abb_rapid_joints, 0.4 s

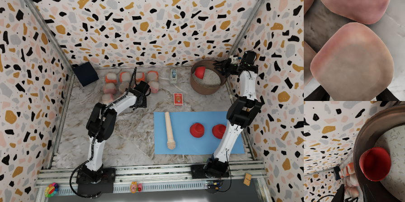R joints -23 136 130 -47 -51 39, 576 -405 200, 66 57 -50, -31 -40 -86, 27. L joints -32 125 93 -42 -11 -30, 420 81 27, 32 1 -95, 0 -100 -2, 61. Camera -89 21 978, 49 -3 -87, -4 -100 1
T_ROB_R: MoveAbsJ [-22.8,136.4,130.5,-46.7,-50.6,39.4], vmax, fine, tool0;
T_ROB_R: g_MoveTo 27.1;
T_ROB_L: MoveAbsJ [-32.0,125.5,92.6,-41.7,-10.6,-30.2], vmax, fine, tool0;
T_ROB_L: g_MoveTo 61.3;

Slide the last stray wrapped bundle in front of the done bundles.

T_ROB_R: g_MoveTo 26.9;
T_ROB_L: MoveAbsJ [-32.0,125.6,92.6,-40.8,-10.6,-30.1], vmax, fine, tool0;
T_ROB_L: g_MoveTo 60.4;
